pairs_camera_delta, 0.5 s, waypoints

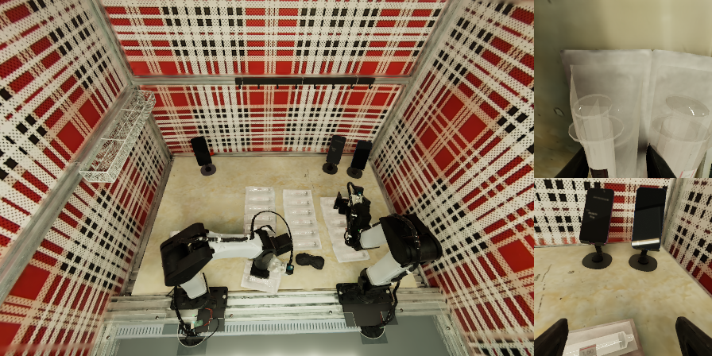R 373 80 972, 19 -63 76, 98 12 -15, 94. L -20 359 852, -4 65 76, -23 74 -64, 47. Camera 910, 2 -62 -78

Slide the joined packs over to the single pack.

R: position x=+0 y=+0 z=+0 | L: position x=-19 y=-10 z=+7 rotation rx=+1.8 ry=-0.3 rz=-1.0 grip=-22
